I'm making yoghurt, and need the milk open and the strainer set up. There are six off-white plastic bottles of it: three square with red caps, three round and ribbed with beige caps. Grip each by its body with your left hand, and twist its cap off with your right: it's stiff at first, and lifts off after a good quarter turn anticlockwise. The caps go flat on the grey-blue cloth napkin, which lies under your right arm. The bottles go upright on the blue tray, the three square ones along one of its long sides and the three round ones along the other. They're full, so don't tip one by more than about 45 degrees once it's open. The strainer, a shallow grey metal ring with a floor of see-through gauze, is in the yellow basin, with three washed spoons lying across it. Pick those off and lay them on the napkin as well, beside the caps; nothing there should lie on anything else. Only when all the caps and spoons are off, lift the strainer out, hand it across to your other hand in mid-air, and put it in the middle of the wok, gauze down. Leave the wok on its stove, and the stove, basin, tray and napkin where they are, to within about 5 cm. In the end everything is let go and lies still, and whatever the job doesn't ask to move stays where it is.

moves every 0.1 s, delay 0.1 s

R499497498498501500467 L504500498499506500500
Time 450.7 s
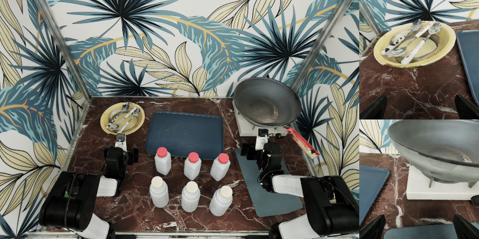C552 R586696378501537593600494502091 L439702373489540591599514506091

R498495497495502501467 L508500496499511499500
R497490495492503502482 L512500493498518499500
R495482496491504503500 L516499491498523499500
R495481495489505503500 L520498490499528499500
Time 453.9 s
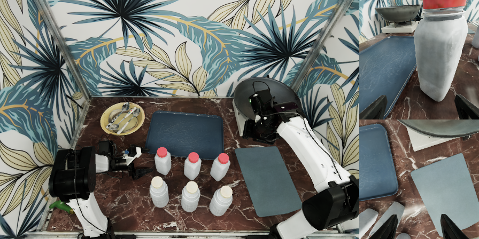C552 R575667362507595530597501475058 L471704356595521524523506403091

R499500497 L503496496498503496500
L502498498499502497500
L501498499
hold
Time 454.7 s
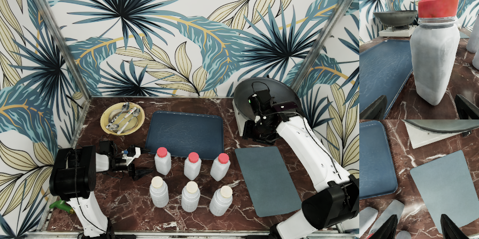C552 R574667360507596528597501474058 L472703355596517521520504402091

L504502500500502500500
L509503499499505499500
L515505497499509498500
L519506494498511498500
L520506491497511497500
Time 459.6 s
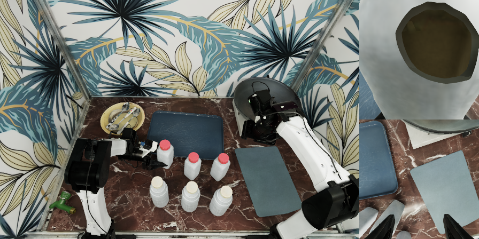C552 R574667361507596528597501474066 L492695354599513491491502400056

L533486535503506495490
L532491535503505495490
L533493533503506494490
L534493530504505495490
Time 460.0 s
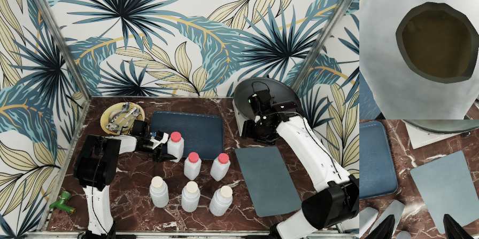C552 R574667361507596528597501474066 L502693361598511485485499401056

L536491530506504495490
L538489529508502495490
L539489530509500496490
L541489531510497496490
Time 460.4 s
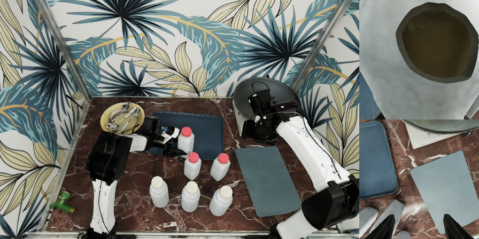C552 R574667361507596528597501474066 L513694366598509480480496402056

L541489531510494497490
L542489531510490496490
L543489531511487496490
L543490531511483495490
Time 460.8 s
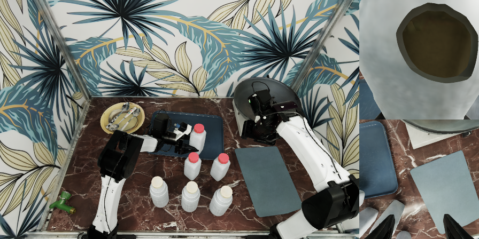C552 R574667361507596528597501474066 L526695371598510482482495402056

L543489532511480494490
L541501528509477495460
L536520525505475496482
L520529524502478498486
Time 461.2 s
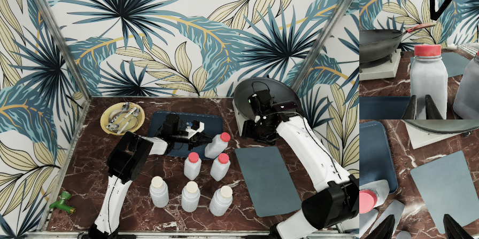C552 R574667361507596528597501474066 L539691374600507493493503400007

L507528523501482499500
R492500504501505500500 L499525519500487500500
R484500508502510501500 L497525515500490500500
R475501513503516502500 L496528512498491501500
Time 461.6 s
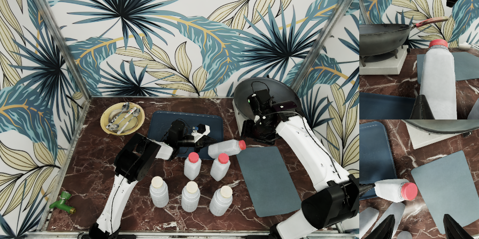C552 R573667361506596528596502473066 L544696376600508503503502400000

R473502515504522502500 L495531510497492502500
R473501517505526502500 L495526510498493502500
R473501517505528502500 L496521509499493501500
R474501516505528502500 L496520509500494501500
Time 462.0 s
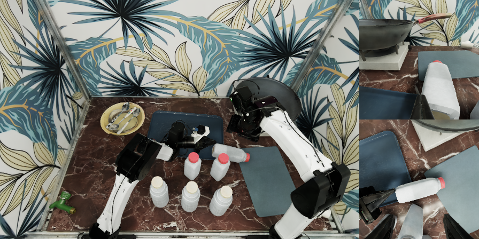C552 R559668368507595532590507457066 L544699376599509505505500400000

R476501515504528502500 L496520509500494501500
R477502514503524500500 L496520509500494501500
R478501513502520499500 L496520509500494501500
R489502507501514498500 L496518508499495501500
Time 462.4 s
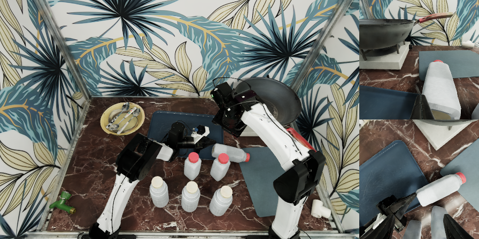C552 R548668374509594534580513441066 L543701377599509506506500400000

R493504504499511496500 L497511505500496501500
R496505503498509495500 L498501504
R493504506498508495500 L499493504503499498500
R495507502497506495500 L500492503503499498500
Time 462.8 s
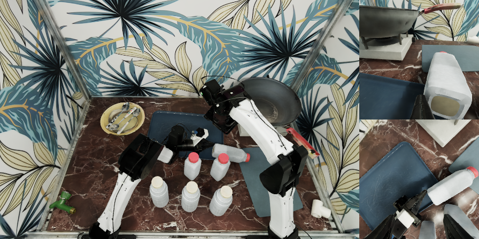C552 R542668378511593535574516434066 L543706378599512509510497401000

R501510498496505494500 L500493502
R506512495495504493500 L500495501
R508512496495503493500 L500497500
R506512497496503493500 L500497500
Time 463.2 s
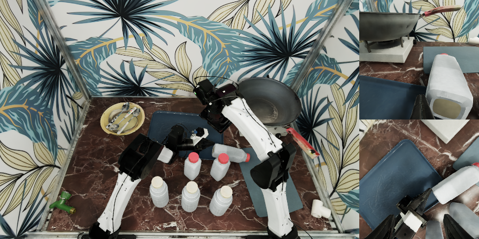C552 R538670379513594533572514432066 L543705379599510510511500401000

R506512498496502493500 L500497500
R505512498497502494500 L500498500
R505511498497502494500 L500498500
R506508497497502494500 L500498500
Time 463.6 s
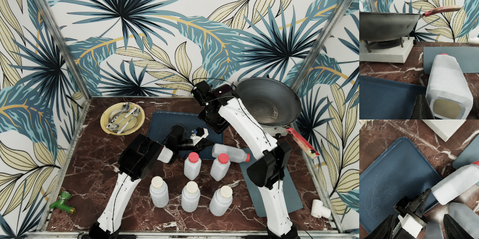C552 R538672379515594530572511431066 L543705379599510510511499401000

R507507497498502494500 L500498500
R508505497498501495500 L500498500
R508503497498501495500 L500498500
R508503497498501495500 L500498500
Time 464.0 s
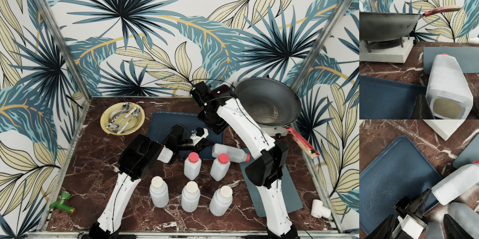C552 R537674380515594529571510431066 L543705379599510510511499401000

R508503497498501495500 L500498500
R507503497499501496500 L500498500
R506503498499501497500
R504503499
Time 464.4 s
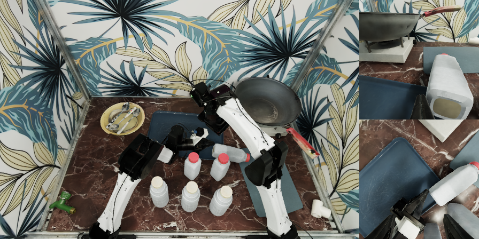C552 R539674379518594528571507430066 L543705379599510511511499401000

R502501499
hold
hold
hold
